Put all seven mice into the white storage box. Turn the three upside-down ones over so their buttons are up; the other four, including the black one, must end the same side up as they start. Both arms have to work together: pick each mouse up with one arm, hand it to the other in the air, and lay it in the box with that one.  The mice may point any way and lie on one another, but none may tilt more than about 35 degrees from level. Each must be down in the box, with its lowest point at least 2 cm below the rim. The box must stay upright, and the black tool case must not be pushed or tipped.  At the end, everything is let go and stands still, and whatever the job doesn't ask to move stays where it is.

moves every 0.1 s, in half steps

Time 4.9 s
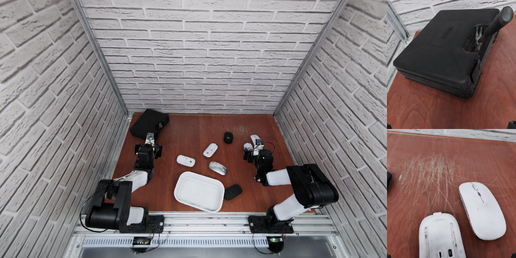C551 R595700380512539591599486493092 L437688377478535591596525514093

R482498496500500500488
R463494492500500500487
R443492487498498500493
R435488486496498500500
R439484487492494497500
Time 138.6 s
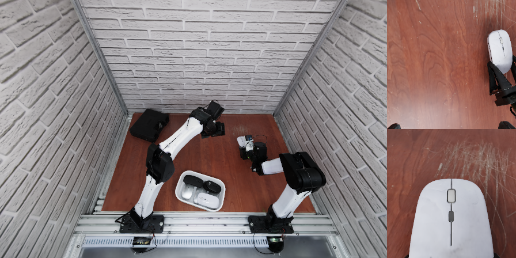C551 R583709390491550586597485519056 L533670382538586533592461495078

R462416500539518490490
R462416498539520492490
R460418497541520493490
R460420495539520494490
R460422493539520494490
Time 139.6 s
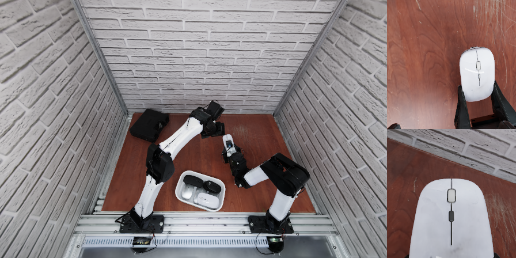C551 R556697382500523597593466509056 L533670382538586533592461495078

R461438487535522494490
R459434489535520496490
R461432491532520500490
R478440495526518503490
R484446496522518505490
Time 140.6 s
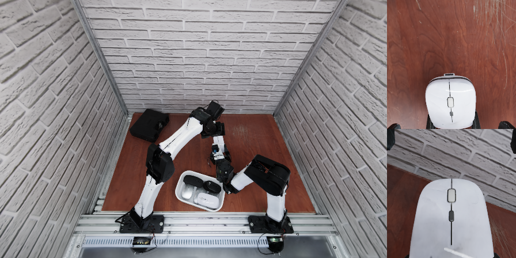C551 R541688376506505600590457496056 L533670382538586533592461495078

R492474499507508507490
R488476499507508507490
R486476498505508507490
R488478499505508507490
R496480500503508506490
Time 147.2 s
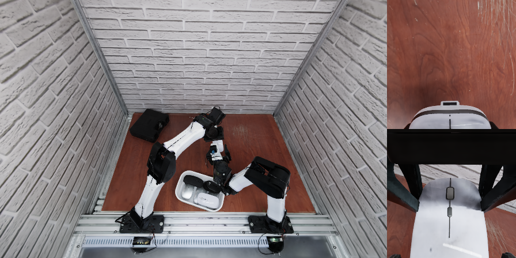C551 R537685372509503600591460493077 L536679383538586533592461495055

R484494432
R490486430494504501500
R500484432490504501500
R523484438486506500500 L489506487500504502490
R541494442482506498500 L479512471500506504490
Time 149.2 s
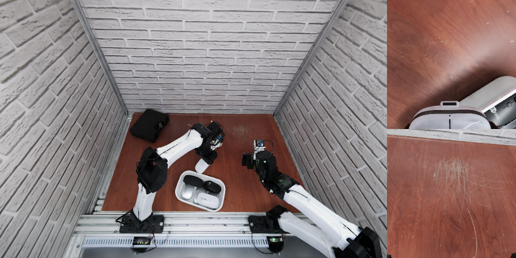C551 R582674358509548587599488496091 L520686350519598502565489425055

R543496507475492525500 L456496425499560524490
R542494503482490520500 L454498426499558524490
R542490501488488513500 L452498426499558524490
R531490495493484505500 L452498428499558524490
R525486495498484502500 L450500428499558526490
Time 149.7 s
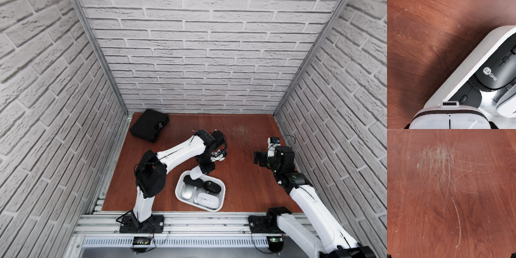C551 R595675358507557582600499493091 L515688338506600497537495407055

R506484499500484500500 L450500430499558526490
R494484503500486500500 L449502432497558526490
R487486507500488498500 L449504432497558526490
R491484509502490498500 L449504434497558526490
R495484509502494498500 L447506434497558526490
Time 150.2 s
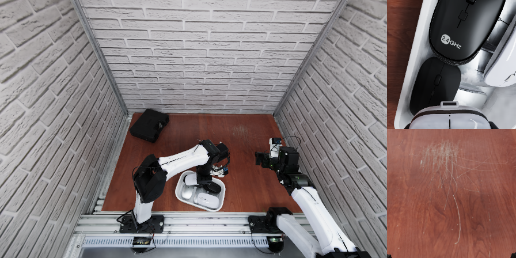C551 R595675357502558581600500498091 L510691326492600496505496400055

R495484509502494498500 L449506438497556526490
R499486508 L455500457498542520490
R500494504 L458500463498534518490
L459502467500526516490
L460504463500526514490
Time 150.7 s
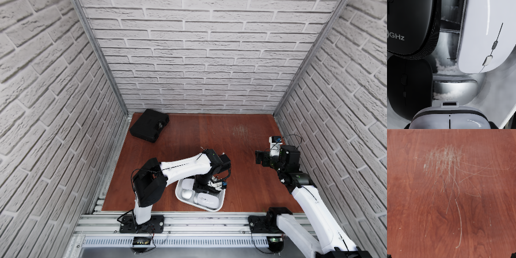C551 R595673358501557582600499500091 L506694319482598498484495402055

L464502466499524512490
L471498476499518508490
L476498483499512506490
L476502485501510506490
L476504483501510506490
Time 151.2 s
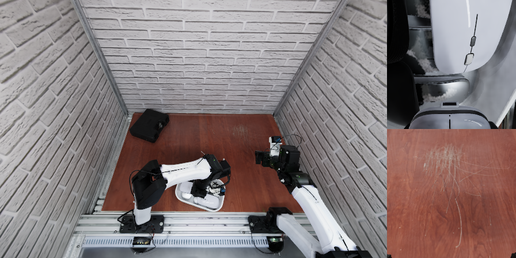C551 R595673358501558582600499500091 L504696315479598499477494403055

L476504483499510506490
L478502485500508504490
L479498488500508504490
L479494490500506504490
L481490490500506504490
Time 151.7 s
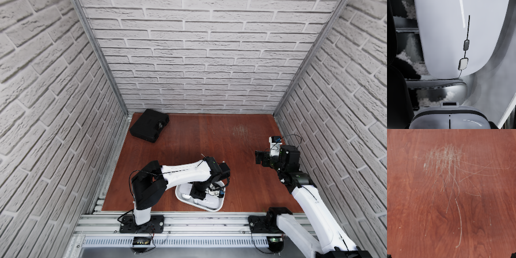C551 R595673358501558582600499500091 L504698314478598499476494403055

L481490492500506504490
L481490490500506504490
L481490490500506504490
L483490492500506504490
L485494494499504506490
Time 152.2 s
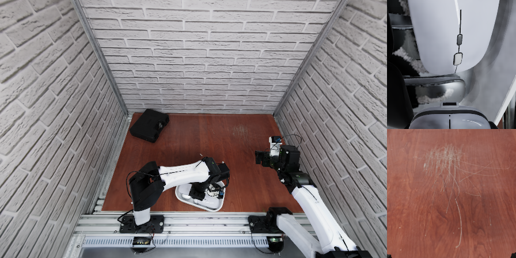C551 R595673358501558582600499500091 L503697314479598500474494404055

L486498496499502506490
L488500497
L494500497
hold
hold
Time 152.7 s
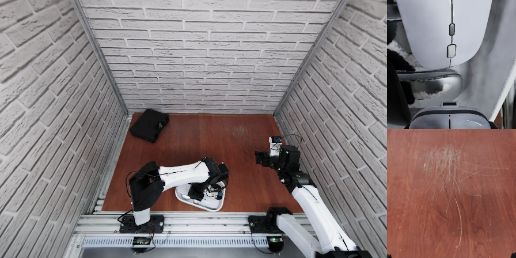C551 R595673358501558582600499500091 L501697313476597500473493404055

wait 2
L502516500
L504534500
L504532500
L510538503
L513540506
L511544505
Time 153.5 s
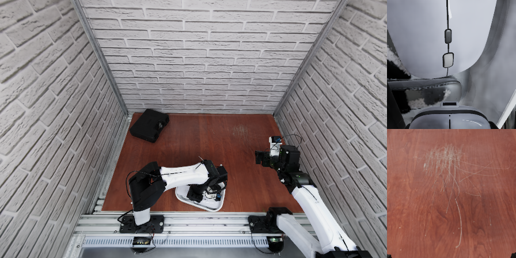C551 R595673358501558582600499500091 L500701312476597500473493404055

L511536505
L511536505
L508536503
L508538503
L508536503
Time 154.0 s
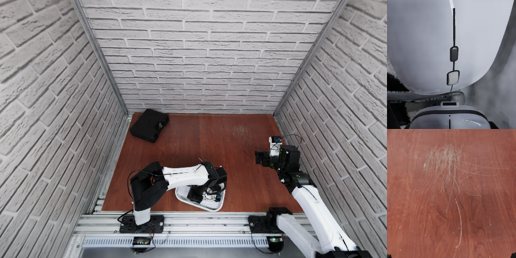C551 R595673358501558582600499500091 L501704313477597500473494404055

L508536503
L508534503
L506530503
L506526503
L506522503
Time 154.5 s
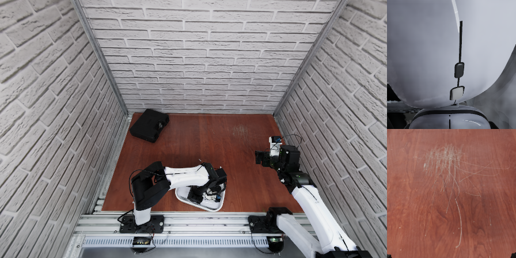C551 R595673358501558582600499500091 L501706313477597500473494404055

L506520503
L506520503
L506520503
L506516501
L504510500
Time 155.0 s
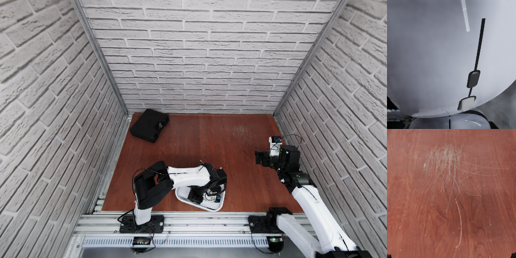C551 R595673358501558582600499500091 L501709313475597501473494404055

L504504500
hold
hold
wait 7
L502500500500500498514
L502500500498500498508
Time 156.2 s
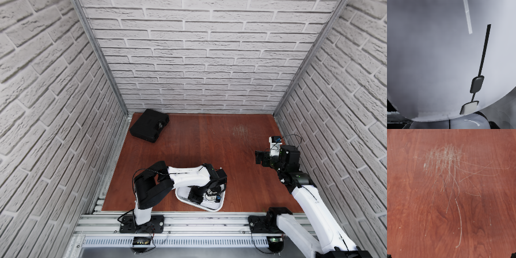C551 R595673358501558582600499500091 L502709313477597501473494404061

L500500498498500500505
L494496497
L490496497
L490496497
L490496497
L492476497
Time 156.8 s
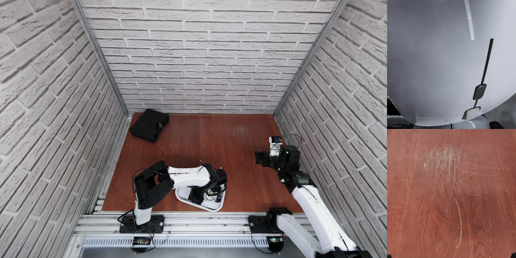C551 R595673358501558582600499500091 L502709313477597500473494404063

L494458497
L494430497
L492408497
L471410489
L454422481
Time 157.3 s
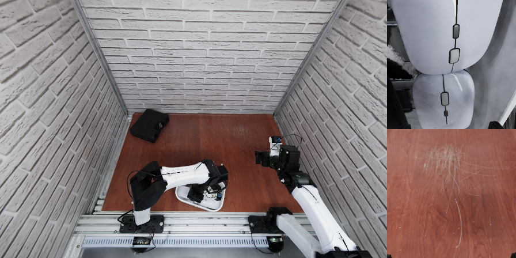C551 R595673358501558582600499500091 L500698313476597500473494404063

L437440471
L435456468
L450470476
L460476479
L466480480
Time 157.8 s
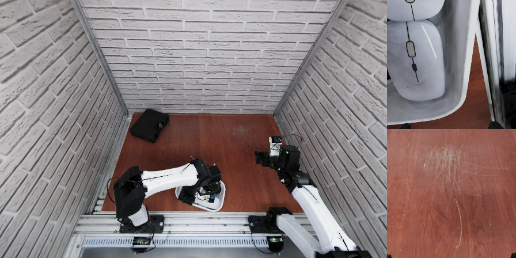C551 R595673358501558582600499500091 L491691308476597500473493404063

L466480480
L472478483
L480482486
L482486486502500498530
L482486486502500498530
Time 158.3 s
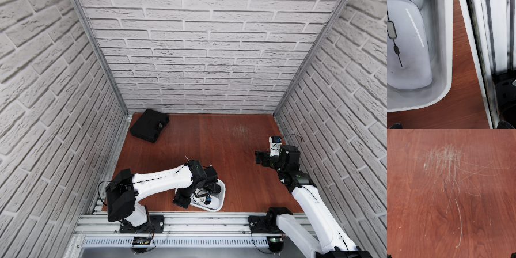C551 R595673358501558582600499500091 L487689306475597500472493404084

L482486486502500498516
L481484488
L483486490
L487490490
L491492493
